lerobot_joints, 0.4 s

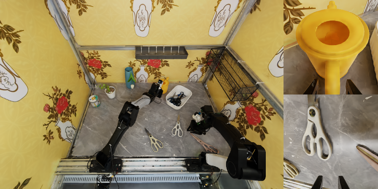R joints -5 71 43 -58 -22 13, 202 -262 86, 10 35 -93, -26 -89 -37, 20. L joints -35 153 126 -2 -1 -1, 595 -90 69, 73 -48 -49, -55 -84 0, 38. Camera -126 69 888, 63 1 -77, 0 -100 -1
{"right_j1.pos": -5.0, "right_j2.pos": 70.7, "right_j3.pos": 42.9, "right_j4.pos": -57.7, "right_j5.pos": -21.6, "right_j6.pos": 12.6, "right_grip.pos": 23, "left_j1.pos": -34.8, "left_j2.pos": 153.2, "left_j3.pos": 126.2, "left_j4.pos": -2.3, "left_j5.pos": -0.6, "left_j6.pos": -0.6, "left_grip.pos": 44}

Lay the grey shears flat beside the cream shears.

{"right_j1.pos": -5.0, "right_j2.pos": 70.7, "right_j3.pos": 42.9, "right_j4.pos": -57.7, "right_j5.pos": -21.6, "right_j6.pos": 12.6, "right_grip.pos": 23, "left_j1.pos": -34.8, "left_j2.pos": 153.5, "left_j3.pos": 126.1, "left_j4.pos": -2.4, "left_j5.pos": -0.7, "left_j6.pos": -0.7, "left_grip.pos": 44}
